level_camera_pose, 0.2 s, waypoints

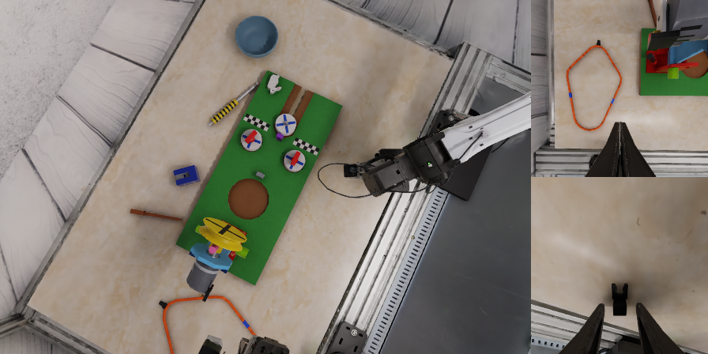R 300 823 115, -2 100 0, 0 0 100, 42. L -36 650 -238, -36 91 19, 44 -1 90, 0. Camera 845, 0 99 13, 100 0 0
R575706279498600500500500600042 L491662190464591519544499590000

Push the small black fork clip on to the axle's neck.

R575707279500600500499500600041 L491662191464591519545499590000
